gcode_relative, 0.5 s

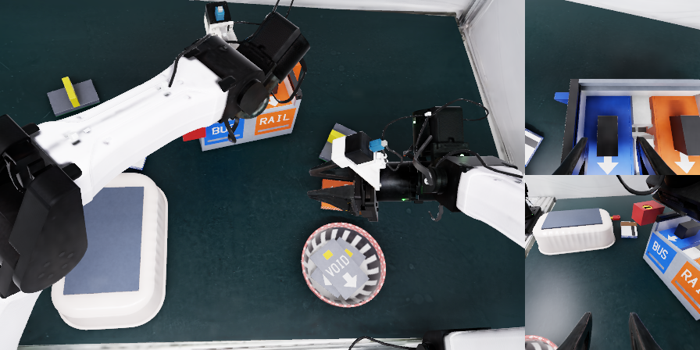R 271 -149 121, 16 91 -39, 98 -18 0, 33. L 445 -4 140, 67 15 -73, 23 -97 1, 42. Camera 1 2 714, 43 -10 -90, -5 -99 9

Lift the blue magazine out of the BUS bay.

T1 G91 G1 X0.0 Y0.0 Z0.0 A0.0 B0.0 C0.0 S31.8
T2 G91 G1 X4.7 Y1.5 Z-14.4 A0.0 B0.0 C0.0 S41.7
